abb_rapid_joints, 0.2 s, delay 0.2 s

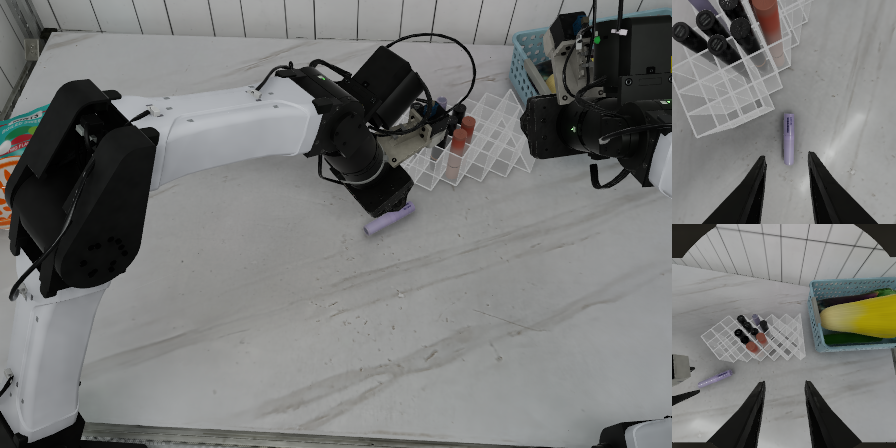R joints 8 80 59 -22 -4 -4, 398 -241 180, 72 16 -68, 22 -97 0, 44. L joints -44 121 96 -40 0 9, 358 -55 77, 30 -31 -90, -80 -60 -6, 42. Camera -149 -21 728, 57 4 -82, 6 -100 -1
T_ROB_R: MoveAbsJ [7.7,80.0,59.5,-21.7,-4.0,-3.6], vmax, fine, tool0;
T_ROB_R: g_MoveTo 44.3;
T_ROB_L: MoveAbsJ [-44.1,120.5,95.7,-39.8,0.2,8.7], vmax, fine, tool0;
T_ROB_L: g_MoveTo 42.3;

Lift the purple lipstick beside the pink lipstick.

T_ROB_R: MoveAbsJ [7.9,78.3,59.4,-21.7,-4.6,-4.1], vmax, fine, tool0;
T_ROB_L: MoveAbsJ [-44.6,122.1,96.5,-40.5,-0.5,9.2], vmax, fine, tool0;
T_ROB_L: g_MoveTo 42.9;
